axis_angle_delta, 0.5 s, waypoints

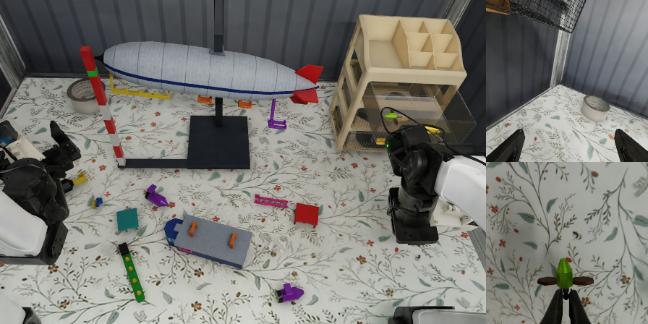R 200 -355 84, 7 -29 -95, -99 11 -11, 5. L 376 368 152, 90 44 3, 42 -89 19, 88. Camera -122 2 696, 63 -6 -78, -4 -100 5

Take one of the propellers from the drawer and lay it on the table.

right position: 0.5 0.5 -3.0; rotation: 0.87 -0.30 0.39 2.8; gripper: 0.0
left position: 0.0 0.0 0.0
